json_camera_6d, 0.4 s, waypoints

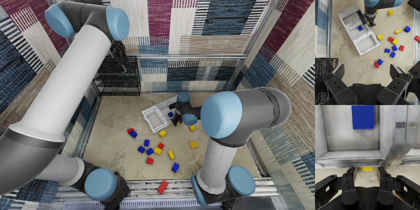R 156 135 1003, 1 63 77, 88 -38 30, 40. L -152 -189 626, 28 60 75, 2 77 -63, 85. Camera 884, -1 -63 -77
{"right": {"position": [0.156, 0.135, 1.003], "rotation": [-0.482, -0.676, 0.557, 0.876, -0.377, 0.299], "gripper": 0.040}, "left": {"position": [-0.152, -0.189, 0.626], "rotation": [0.958, -0.198, -0.206, 0.024, 0.773, -0.634], "gripper": 0.085}}

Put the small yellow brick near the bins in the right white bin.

{"right": {"position": [0.152, 0.130, 1.003], "rotation": [-0.490, -0.672, 0.554, 0.871, -0.384, 0.305], "gripper": 0.000}, "left": {"position": [-0.152, -0.189, 0.626], "rotation": [0.958, -0.198, -0.206, 0.024, 0.773, -0.634], "gripper": 0.085}}
